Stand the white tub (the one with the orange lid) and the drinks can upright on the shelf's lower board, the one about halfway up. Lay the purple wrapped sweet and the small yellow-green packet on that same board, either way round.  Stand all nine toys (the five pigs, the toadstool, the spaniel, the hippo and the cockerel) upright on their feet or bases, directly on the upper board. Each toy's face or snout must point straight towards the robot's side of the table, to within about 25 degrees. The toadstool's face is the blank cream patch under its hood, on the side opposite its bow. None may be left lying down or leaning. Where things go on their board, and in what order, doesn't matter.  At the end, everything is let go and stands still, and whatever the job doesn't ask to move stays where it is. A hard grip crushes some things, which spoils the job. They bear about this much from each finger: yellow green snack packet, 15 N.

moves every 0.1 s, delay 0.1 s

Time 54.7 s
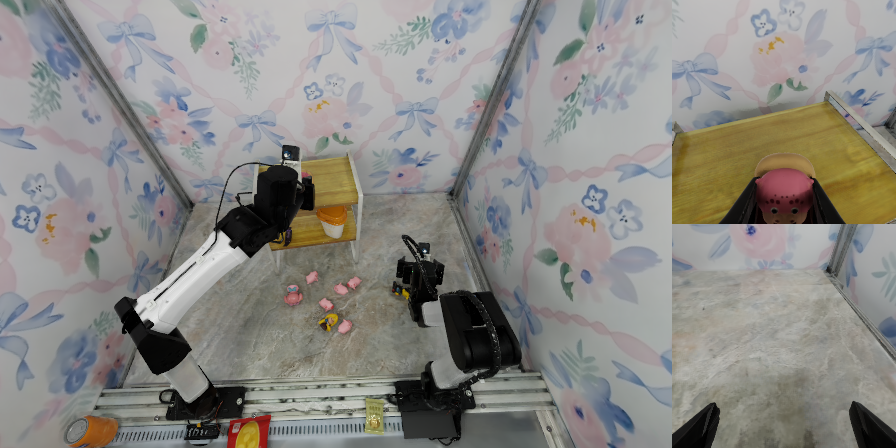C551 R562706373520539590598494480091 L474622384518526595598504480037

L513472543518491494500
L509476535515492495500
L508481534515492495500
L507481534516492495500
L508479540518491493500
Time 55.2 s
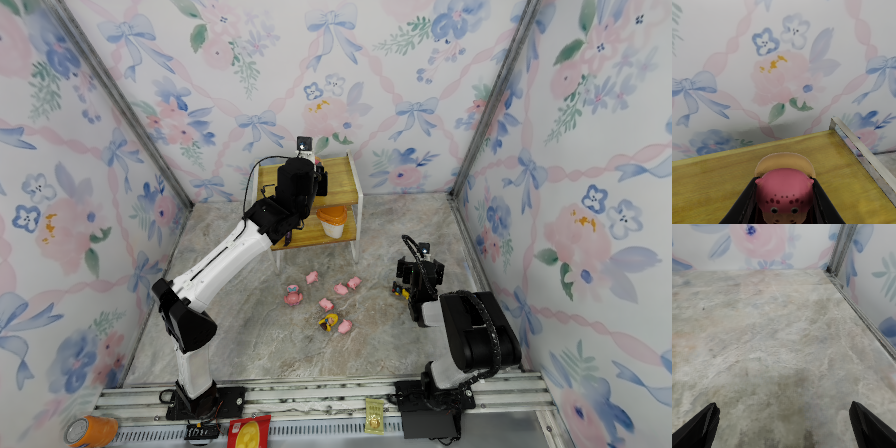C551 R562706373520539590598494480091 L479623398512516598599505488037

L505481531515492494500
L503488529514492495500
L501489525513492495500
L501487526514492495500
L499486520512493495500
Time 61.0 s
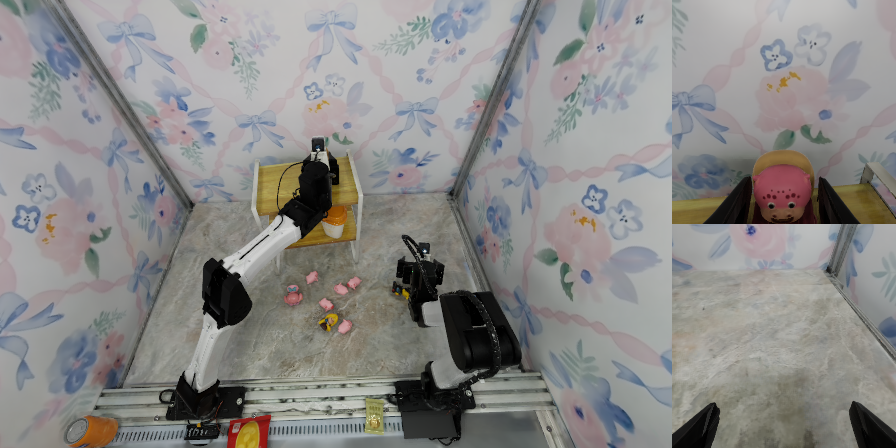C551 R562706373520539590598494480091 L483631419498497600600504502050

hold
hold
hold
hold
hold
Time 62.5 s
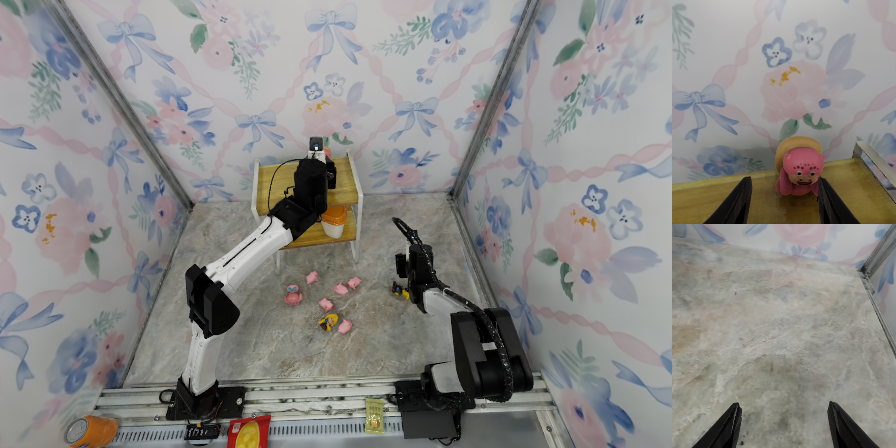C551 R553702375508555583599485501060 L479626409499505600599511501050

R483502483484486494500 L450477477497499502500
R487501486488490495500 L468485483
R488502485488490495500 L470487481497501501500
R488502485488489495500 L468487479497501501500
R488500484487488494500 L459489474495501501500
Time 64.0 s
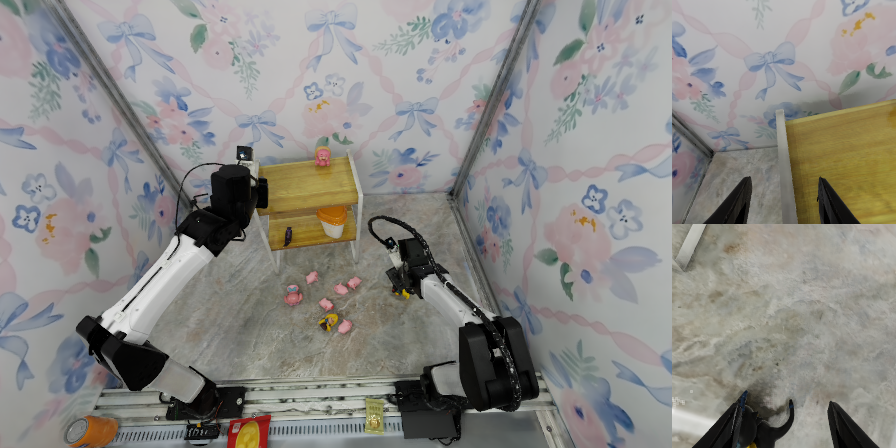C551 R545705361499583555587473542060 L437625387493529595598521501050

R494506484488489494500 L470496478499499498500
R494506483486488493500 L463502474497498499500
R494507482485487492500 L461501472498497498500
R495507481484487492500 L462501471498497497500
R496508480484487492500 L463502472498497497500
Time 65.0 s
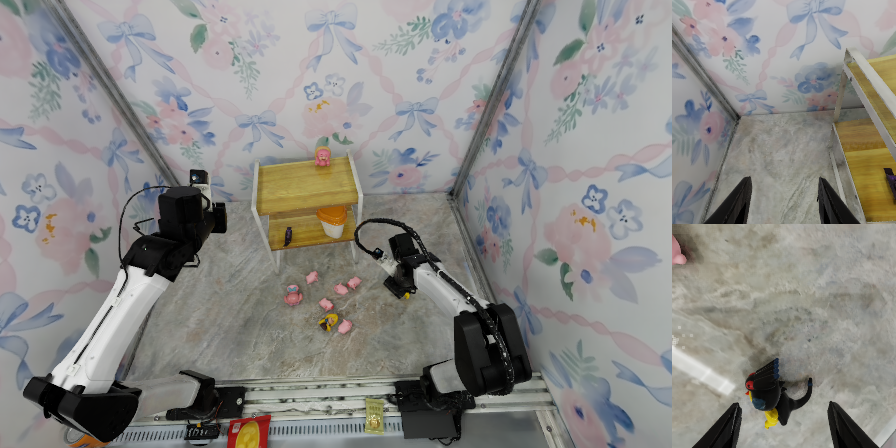C551 R542708353502594534570475567060 L412634370485542589598520506050

R500504485489491494500 L478500479501497497500
R501504485488491494500 L476503478501497496500
R500504486488490493500 L468509474499495496500
R500503488490492495500 L478503480501496497500
R500502489492495496500 L481502480501497496500
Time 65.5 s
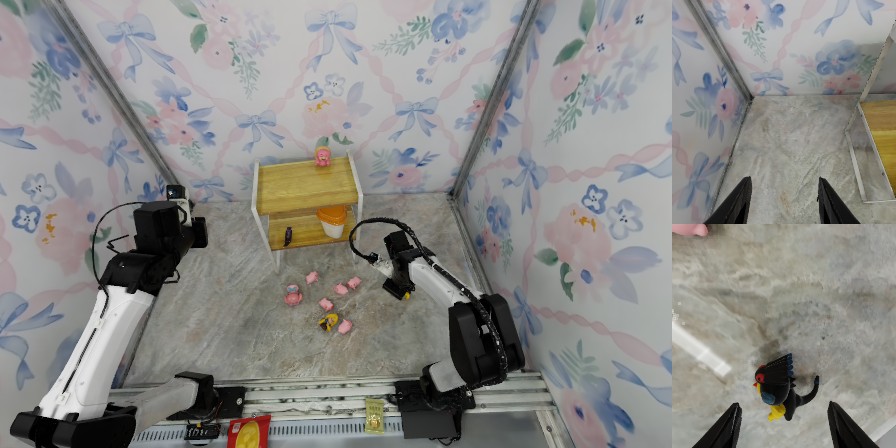C551 R541710351504597526561477576060 L400639361480548585598518513050

R501501490494497497500 L479506479501496496500
R501501492495498498500 L471511474500494495500
R500501493495498498500 L480505479501496497500
R500501493495498498500 L483504480502496496500
R500500494496499499500 L481507480502495496500
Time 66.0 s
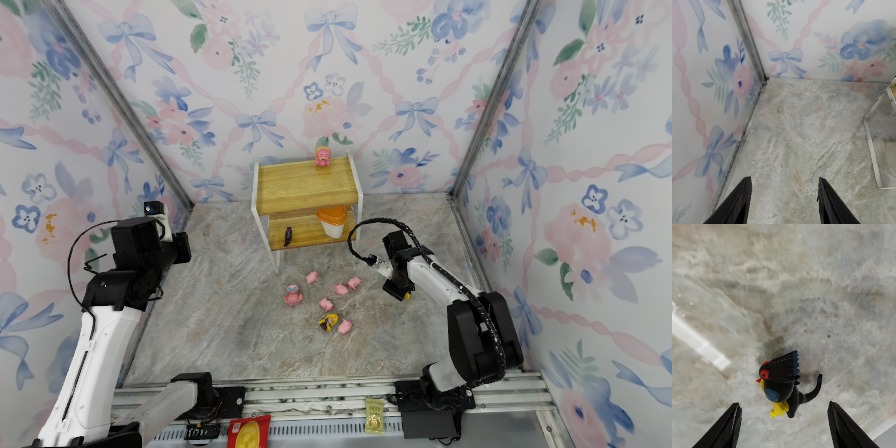C551 R542710349506597523558478578060 L390644353475552582597514520050

R500500495 L473514476501493495500
R501500497 L481507482502495496500
L483505483503496496500
L483506485504496496500
L478509482503494496500
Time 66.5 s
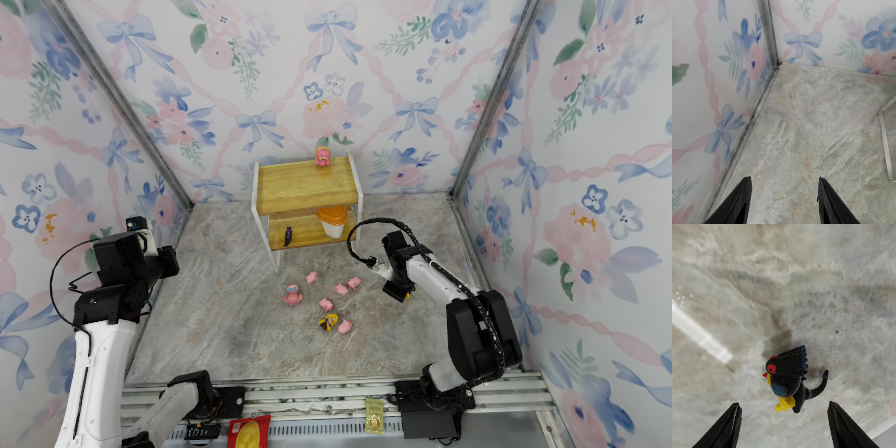C551 R542710348507598520558480579060 L381650344471557577595509530050

L482506485504495497500
L488501490505497498500
L490500493505498499500
L491498495505499500500
L492496496505499501500
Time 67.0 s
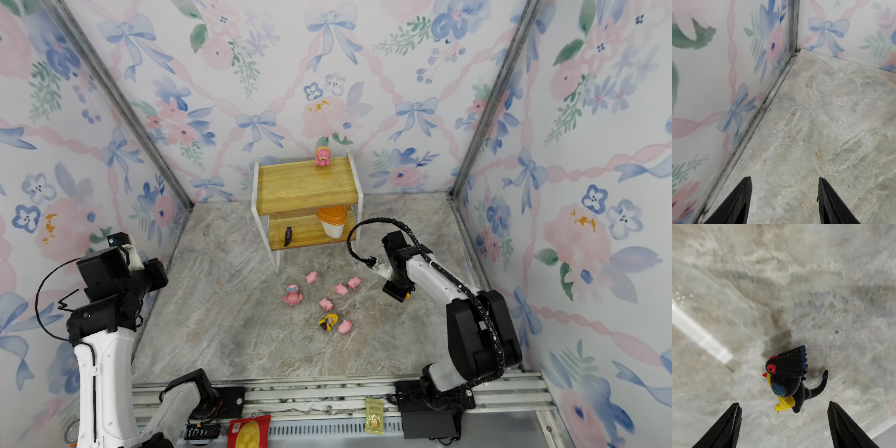C551 R542710348507598520557480579060 L373656337466559573592503540050

L493494498505500502500
L494493498506500502500
L493494498506500502500
L494494498506500502500
L494492500506500503500
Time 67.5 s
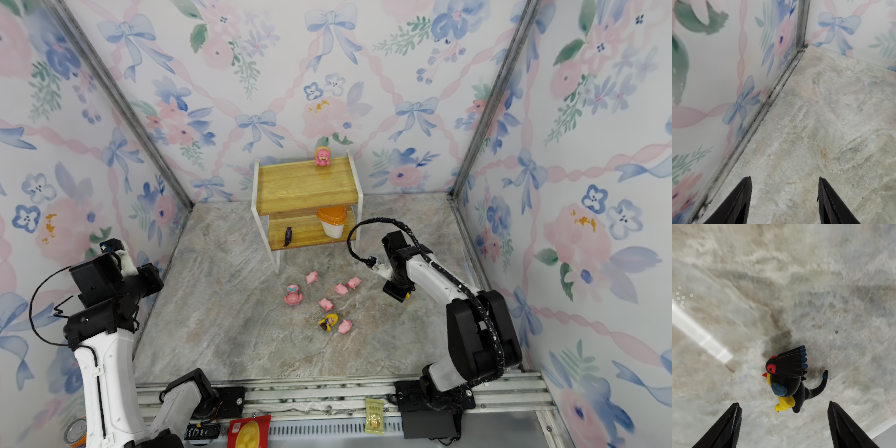C551 R542710348507598520557480579060 L370658335466561572590500543050

L497490502506501504500
L498489503506501504500
L499488504506502505500
L498488504506501505500
L498488504506501505500
L498488504506501505500
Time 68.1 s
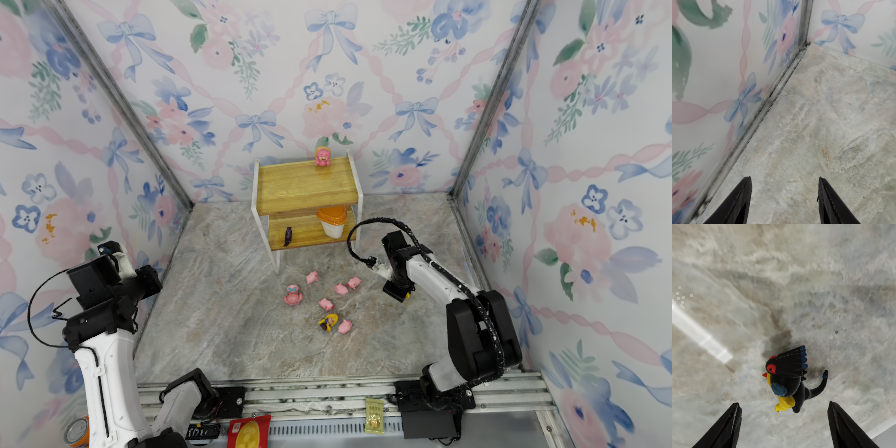C551 R542710348507598520557480579060 L369659334465561571590499544050

L499489503505501504500
L499491503504501503500
L499495502
hold
hold
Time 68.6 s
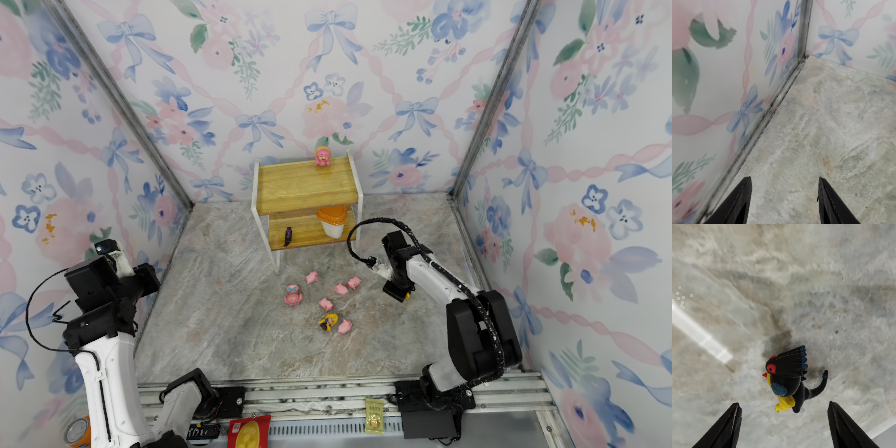C551 R542710348507598520557480579060 L369655335464556575590501543050

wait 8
R501508501
R502515503501501500500
R502516502
R502521499
R503521497
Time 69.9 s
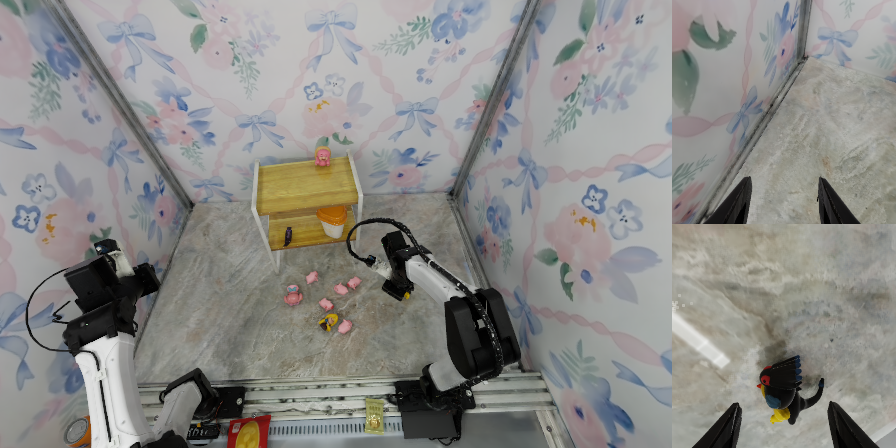C551 R541712350506597522558478579060 L369655335464555575590501543050

R504521497
R504519497
R503515496
R503514496
R503516494
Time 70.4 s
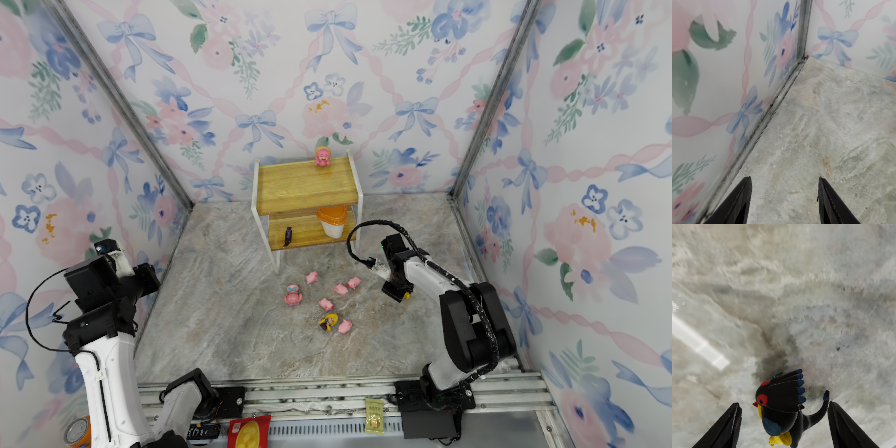C551 R542716351506597523558478578060 L369655335464555575590501543050

R504518494
R504517493497500500500
R503513493
R503510493
R502509493
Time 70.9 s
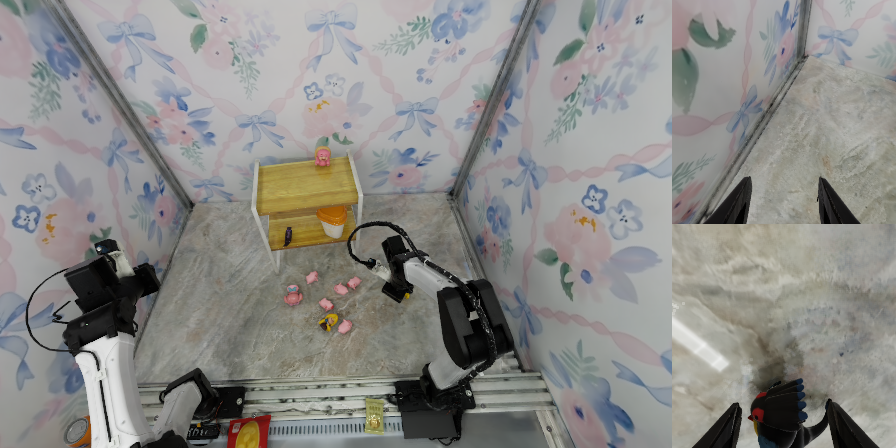C551 R542718352506597523558478578060 L369656335464556575590501543050

R502509492497499499500
R502510491496499499500
R502508492497499499500
R501505495
R501502498
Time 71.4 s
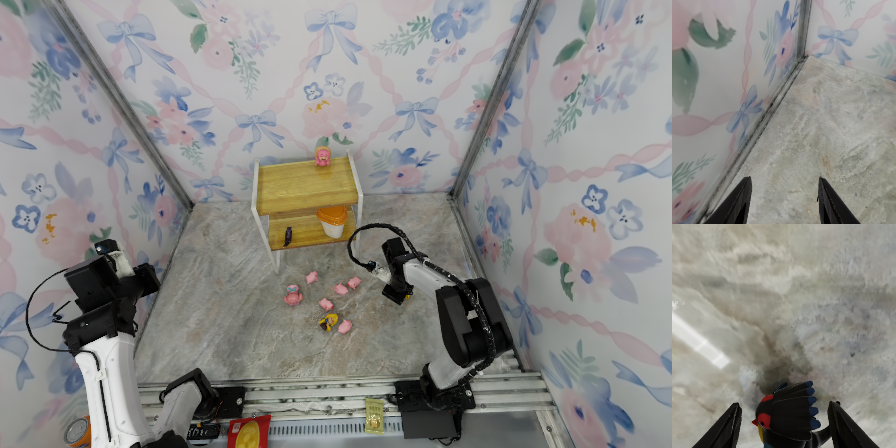C551 R543720350507598521558479579060 L369656335464556575590501543050

hold
hold
hold
R500500499500501500495
R500500499500501500495
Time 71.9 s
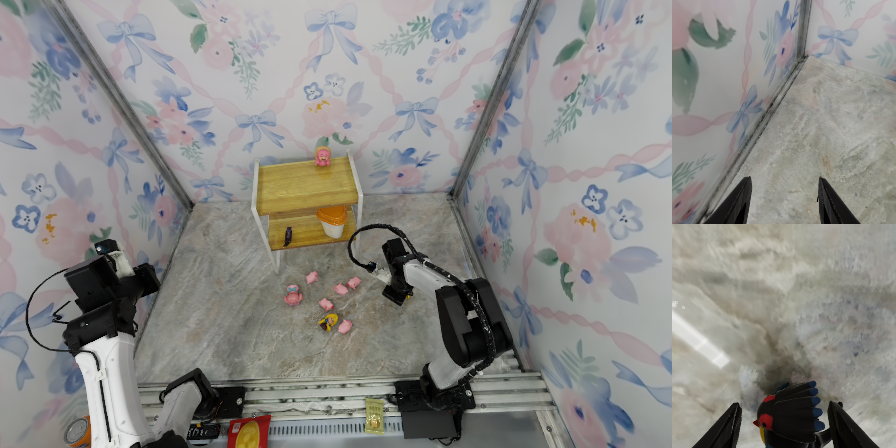C551 R543721350507598521557479579059 L369656335464556575590501543050

R500500500500501500493
R500499500500500500493
R500499500500500500493
R500499500500500500493
R500499501500500500493
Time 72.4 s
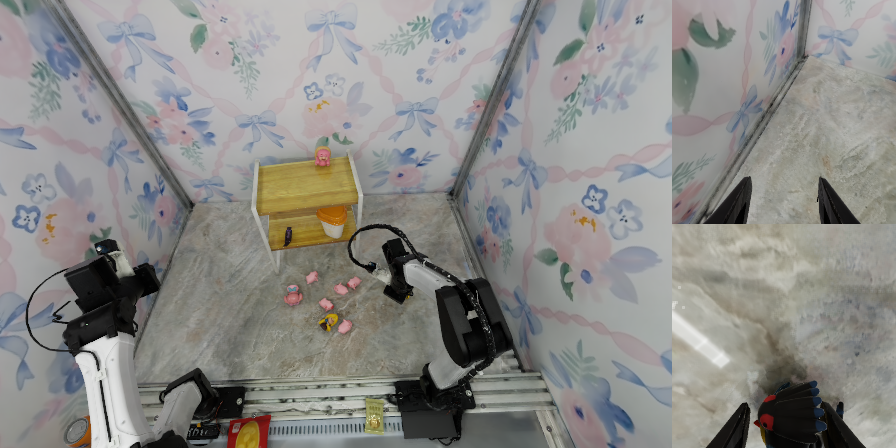C551 R543721350507598521557479579047 L369656335464556575590501543050

R500499501500500500493
R500499501500500500493
R500499501500500500493
R500499501500500500495
R500499501500500500495
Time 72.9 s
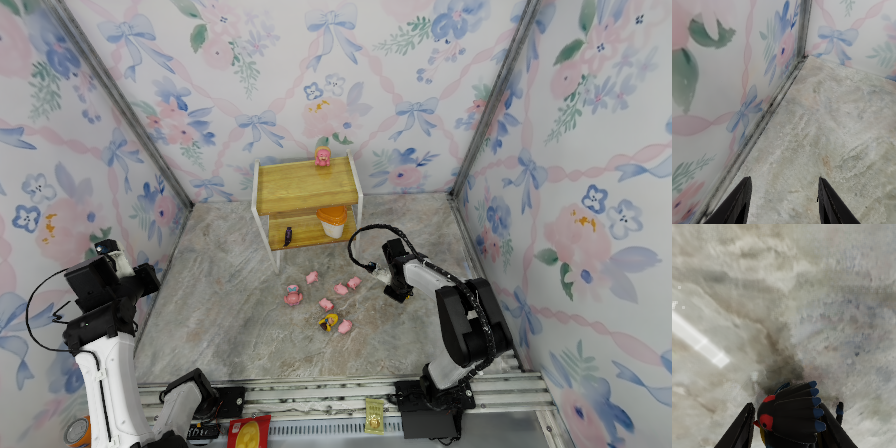C551 R543721350507598521557479579041 L369656335464556575590501543050

R499499501500500500506
hold
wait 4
R499486501
R499474501501500501500
R487458504504499506500
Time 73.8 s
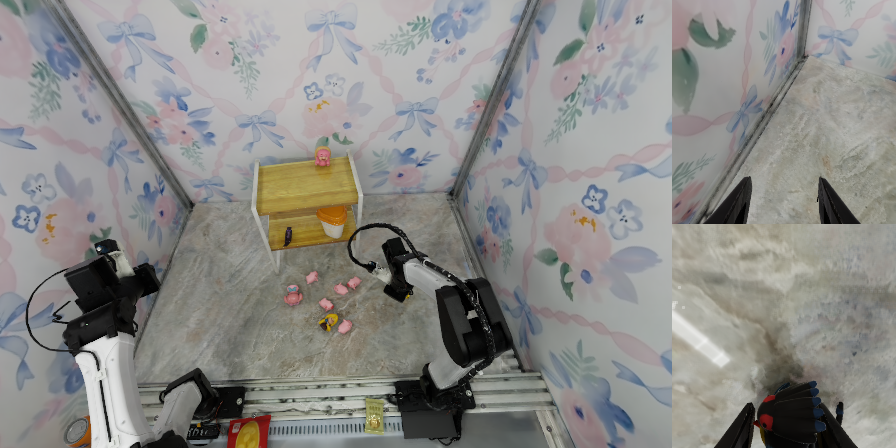C551 R543719350507598520557480579041 L369656335464556575590501543050

R476446507507497511500
R464439506509495517500
R456438504509493521500
R452440498508491523500
R451440494507490524500
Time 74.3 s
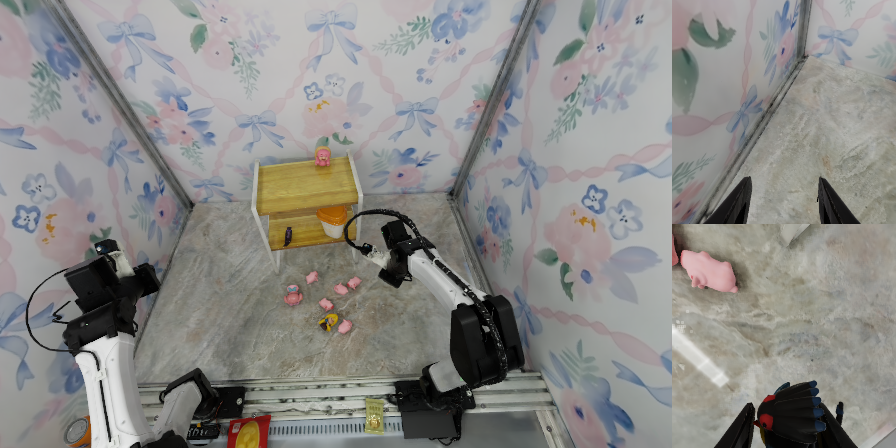C551 R533699355491595530557480580041 L369656335464556575590501543050

R451438492507490525500
R451436490507489525500
R451434489508489525500
R451433489508488525500
R451433490508487525500
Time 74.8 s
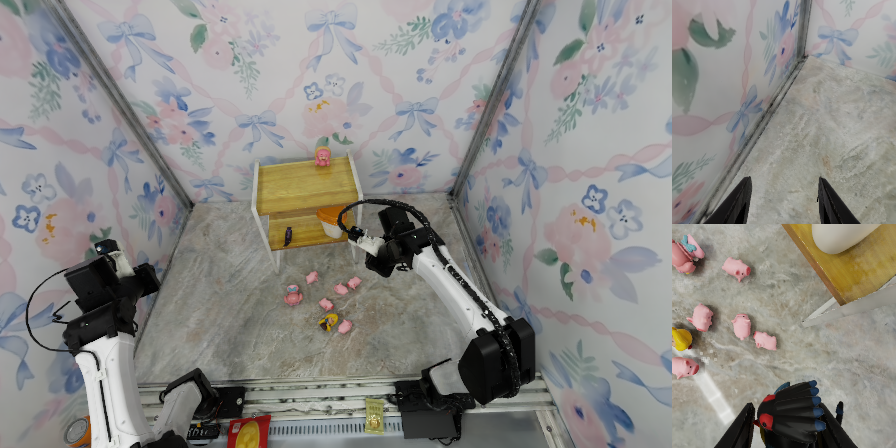C551 R516676354462585536551487585041 L369656335464556575590501543050

R451432491507487525500
R450432492507487525500
R448433494506486525500
R447437499505486525500
R445441503504485524500
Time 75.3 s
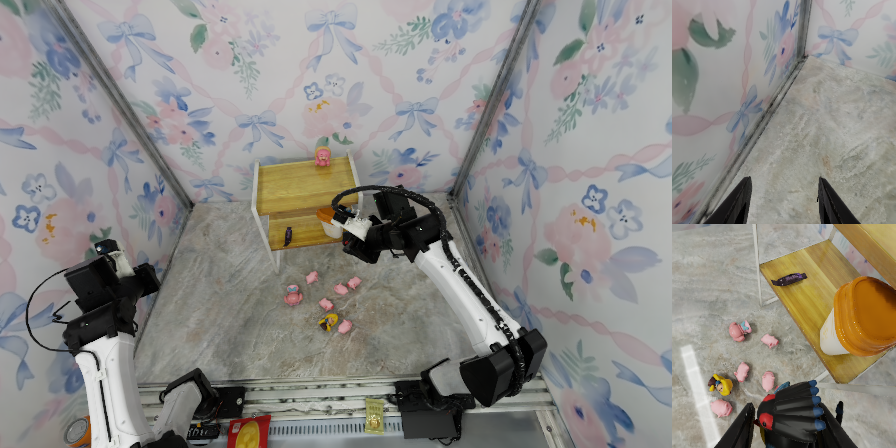C551 R499651352435568535541491591041 L369656335464556575590501543050

R444442508505485524500
R443439512506485525500
R444441518507486525500
R445443523507486525500
R452454527506488523500
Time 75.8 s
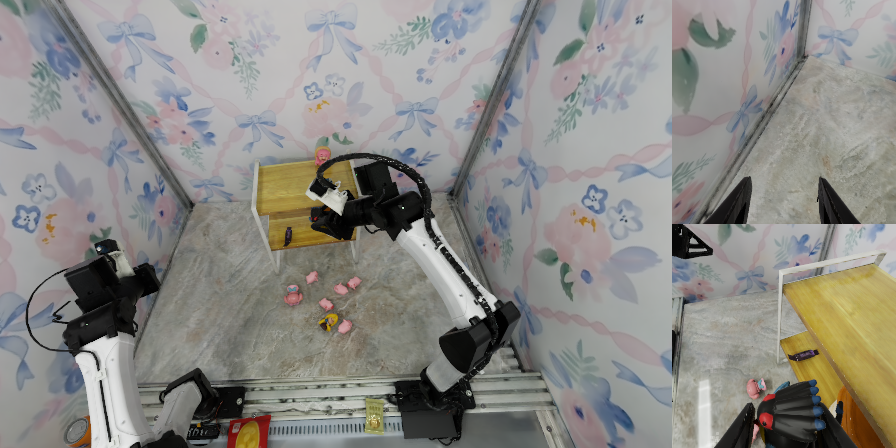C551 R479632358416548526528497596041 L369656335464556575590501543050

R459462528505489521500
R464468528505490519500
R475473517505492515500
R478477520506493514500
R480481524506493513500
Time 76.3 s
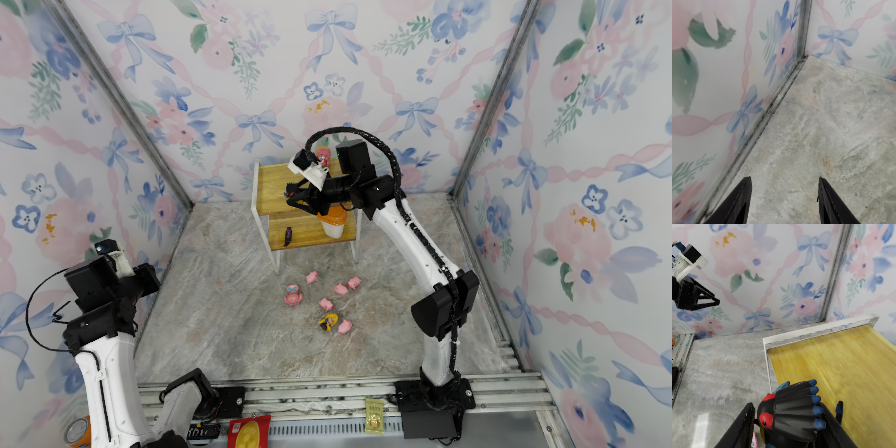C551 R465625370407531518520501598041 L369656335464556575590501543050

R477481534507493515500
R482487525505495511500
R486494522504495510500
R489493518504495510500
R488489519506495510500
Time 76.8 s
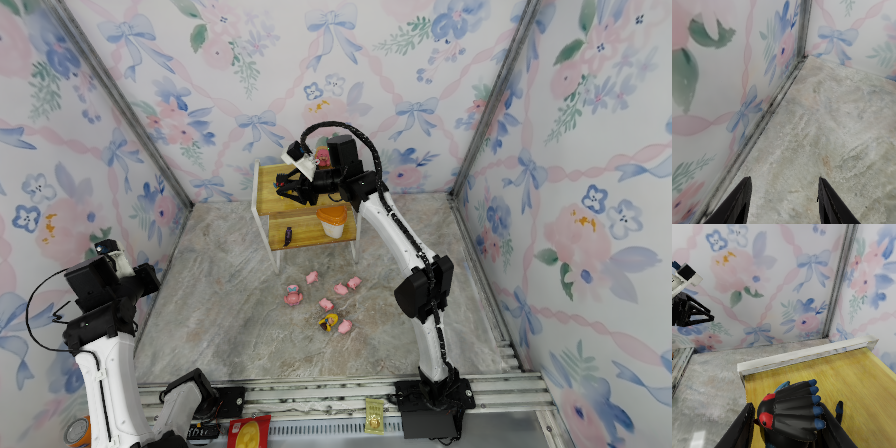C551 R457626380403521513514503599041 L369656335464556575590501543050

R490492517506496509500
R490495511505496507500
R491497505504497506500
R492496502505497505500
R492496501505498504500
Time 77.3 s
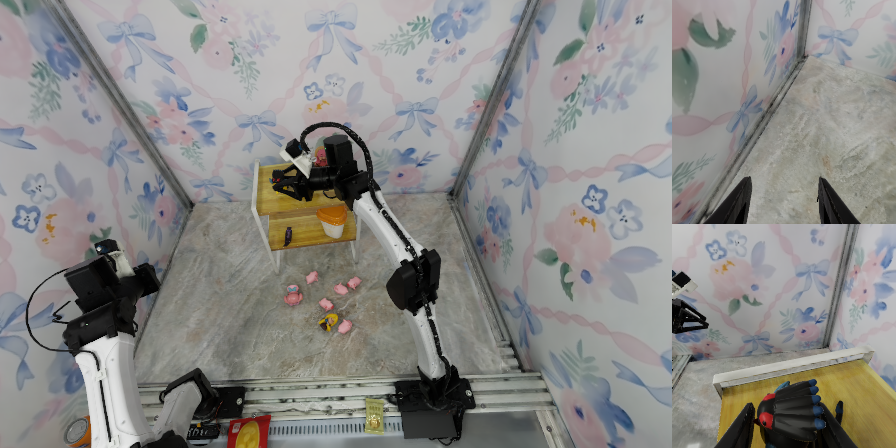C551 R454627386402515511512502599041 L369656335464556575590501543050

R492501502504498503500
R492505503502498503500
R492508502
R493509501500498501500
R494507500
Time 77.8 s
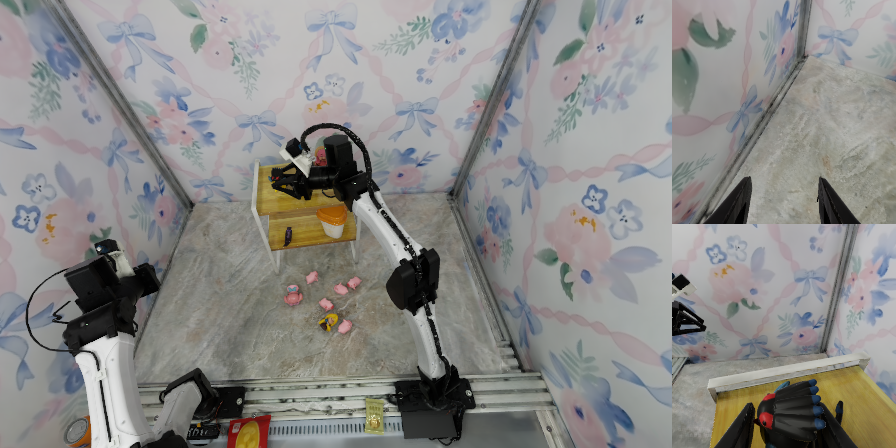C551 R453627387401513511512501599041 L369656335464556575590501543050

R494504499500498501500
R495503499
R495502498
R495502498
R495502498
R495502498
R495502499
R496502499
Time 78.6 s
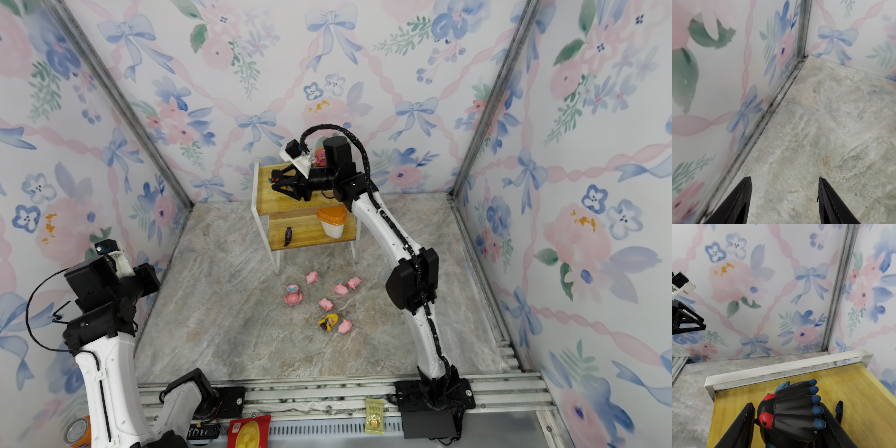C551 R453628387401513511511501599041 L369656335464556575590501543050

R497502500
hold
hold
hold
hold
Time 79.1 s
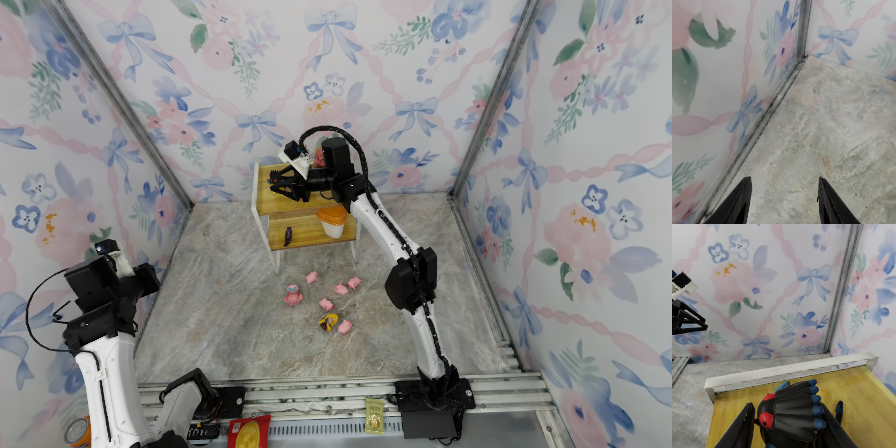C551 R452629386401512509510501600041 L369656335464556575590501543050

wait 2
R501502500
R501504501
R502504501
R502501500501501501500
R503502500
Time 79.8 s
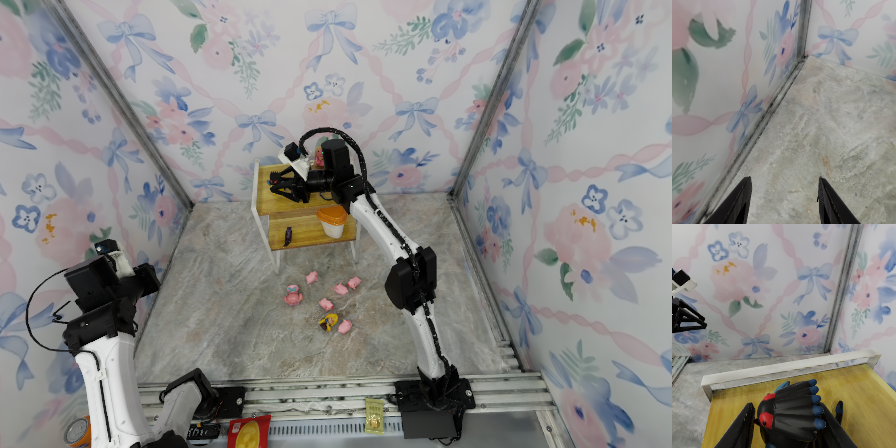C551 R451630387401511509509501600041 L369656335464556575590501543050

R505504500
R505504500
R505504500498502498500
R505504500497502498500
R505504500497502498500
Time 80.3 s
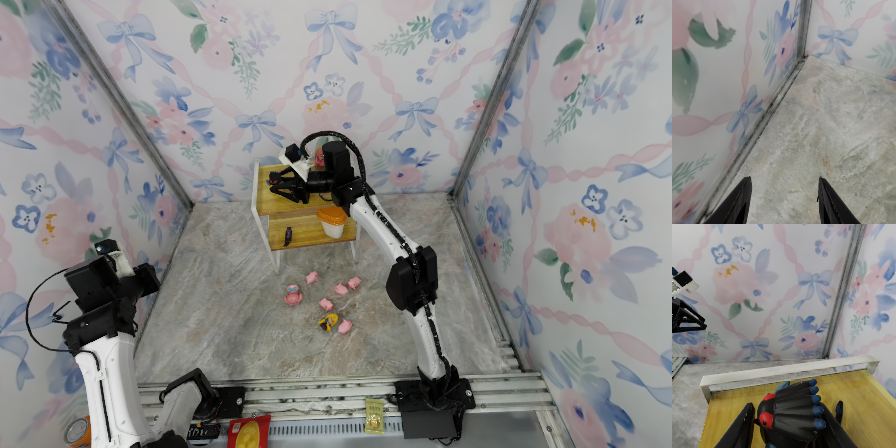C551 R451630387401509509508498600041 L369656335464556575590501543050

R505504500496502498500
R505504500496502497500
R505504500496502497500
R504504500496502498500
R503504500497501498500
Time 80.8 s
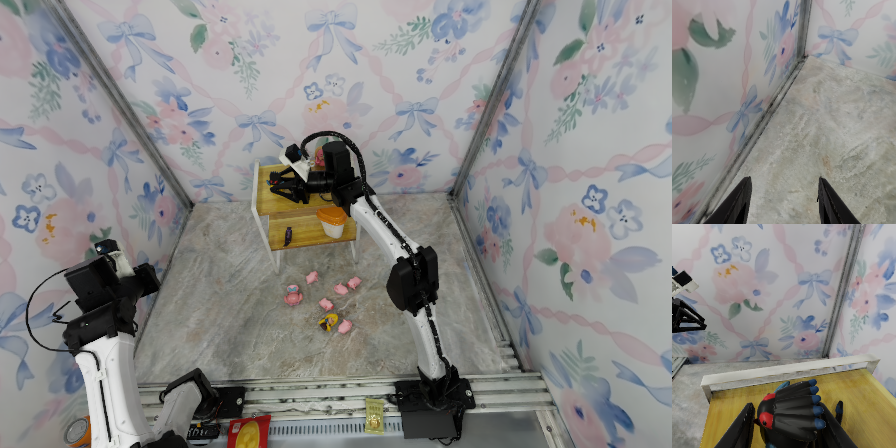C551 R451630386401509509509498600041 L369656335464556575590501543050

R501504500
R500504501
R500502501
R500502501
R500502501
R499502501
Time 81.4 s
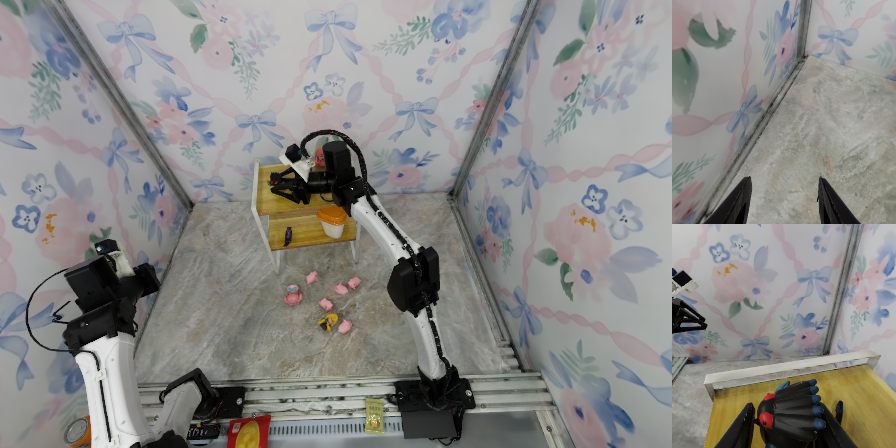C551 R452630386401510510510500600041 L369656335464556575590501543050

R499502501
R499502501
R499502501
R499502501
R499502501
R499502501
R499502501500500500514
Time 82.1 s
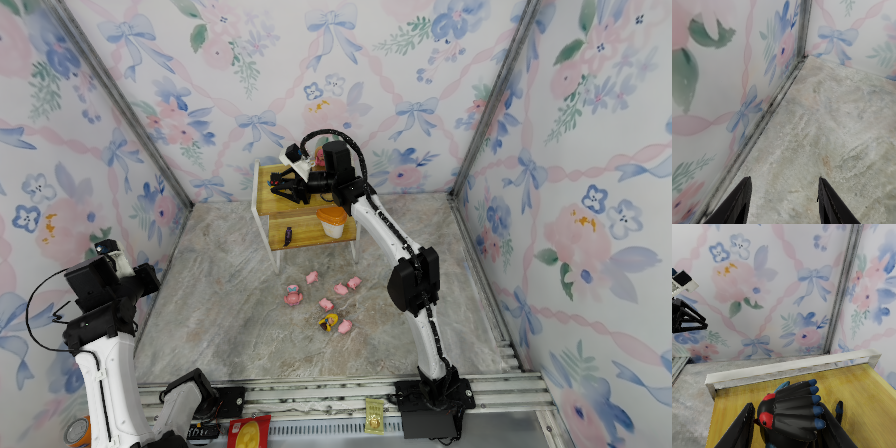C551 R452630386401511510510501600041 L369656335464556575590501543050

R499503501500500500514
R499501502501500501509
R500494501503500502500
R500489500505500502500
R500489500505500502500
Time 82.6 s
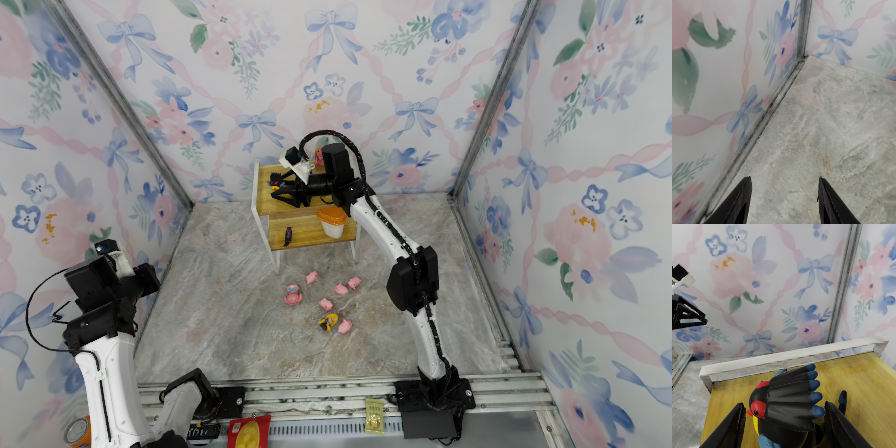C551 R452633386401514509510504599054 L369656335464556575590501543050

R500490500504500502500
R501490500504500502500
R500491499503500502500
R500493499
R500495499
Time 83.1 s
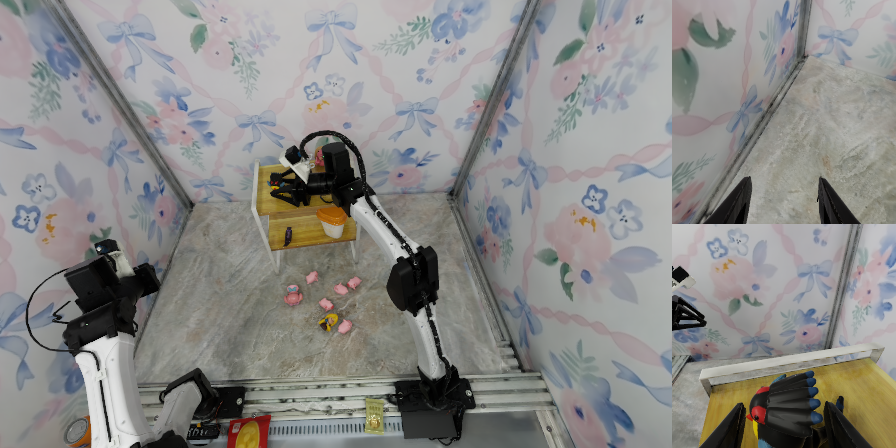C551 R452632387401512509510502600054 L369656335464556575590501543050

R501496499
R501497499
R501497499
R501497498
R501497498
R500498498
R501498498
R501498499
R501498499
R500498498
R500498498
R506491499 L512509503496501496515
R512484499 L524518506493502492515
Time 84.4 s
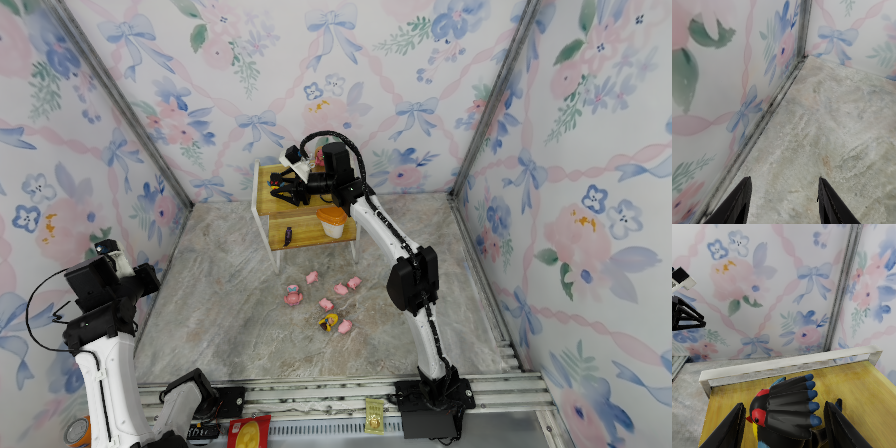C551 R451632387401511509510501600054 L369656335464556575590501543053

R512484498 L524518506493502493508
R517480497 L525520501490500493500
R520480495 L526523498488498493500
R522477493 L533526497486498492500
R530475493499503498500 L534525494485497494500
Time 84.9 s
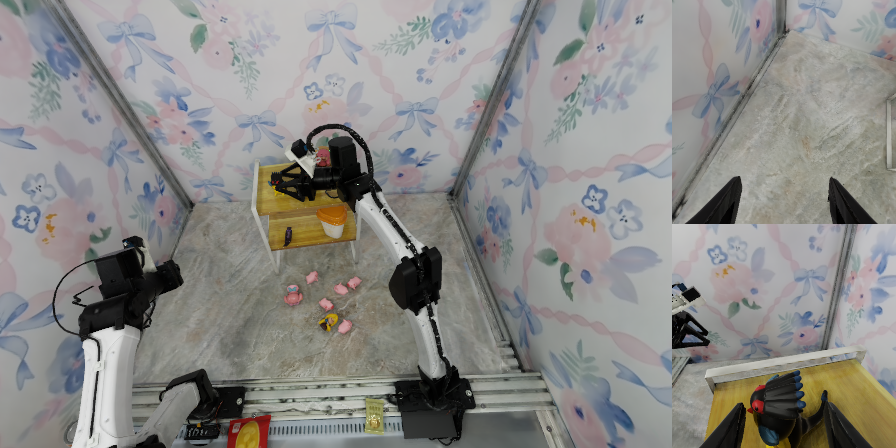C551 R456628388401511510511502599054 L381664339475567570593497536064

R535477492498507497500 L532523490485496497500
R539480493497510496500 L531521488485496499500
R529488495497508496500 L518513489490495500500
R526500499495510495500 L517512487490495503500
R525512502493511494500 L520511484490496505500
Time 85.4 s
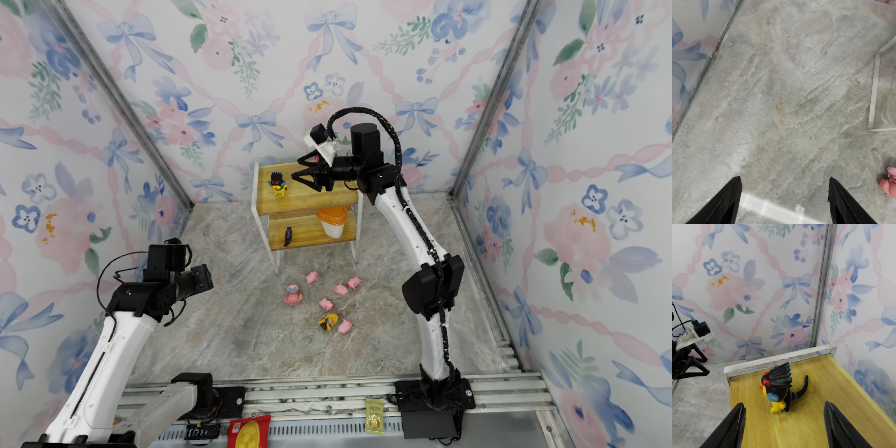C551 R469617386403512519519502598054 L397673338482579558595498533064

R529516504491514493500 L530514483488499507500
R524510503494511494500 L519510485490497506500
R528506501495512494500 L515508483492496509500
R530508499494513494500 L517507481494498512500
R535512497493515493500 L526508478493501514500
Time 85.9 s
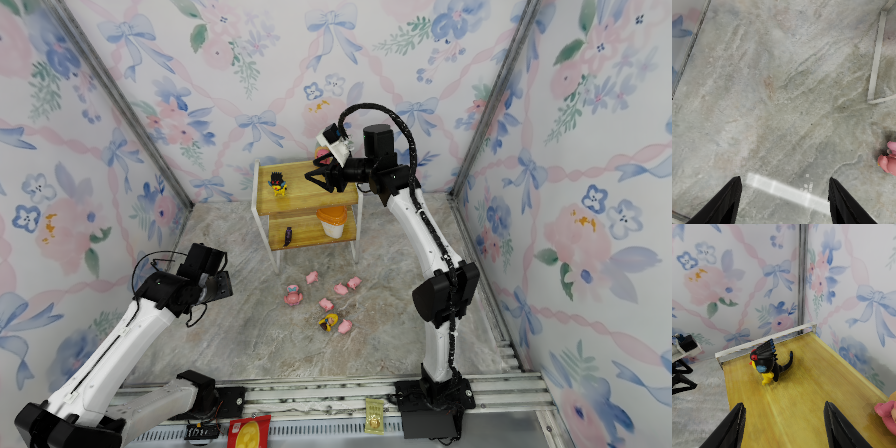C551 R479619387407520531533508594054 L410679334480585548596507528064

R540513496493517493500 L526508476495503517500
R543514494493518493500 L522505476498502518500
R540514495493516493500 L517501478500502518500
R540515493493516493500 L514499480503503517500
R541518492492517493500 L514498480505504517500
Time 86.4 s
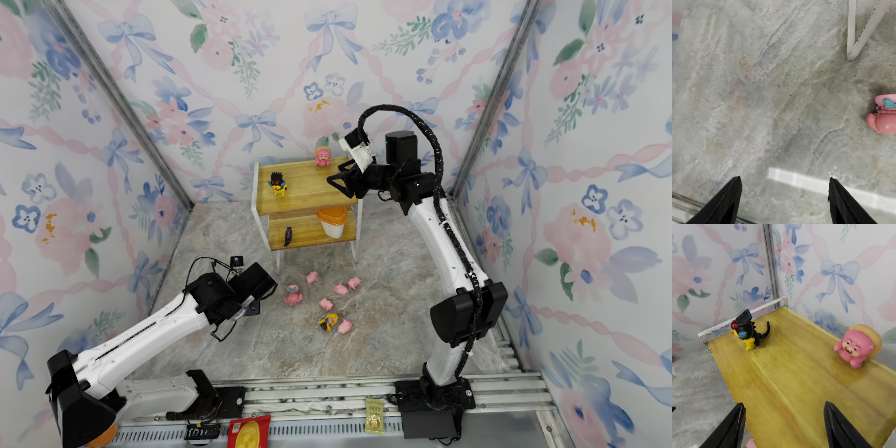C551 R494621385416528547551510585054 L426684326473585546596523514064

R541522490491516493500 L514498480506505517500
R542522488491517494500 L515498479507506517500
R542522487492517494500 L515498480508507516500
R541524485491517494500 L515497479508508515500
R541524485492516494500 L516499478509509514500
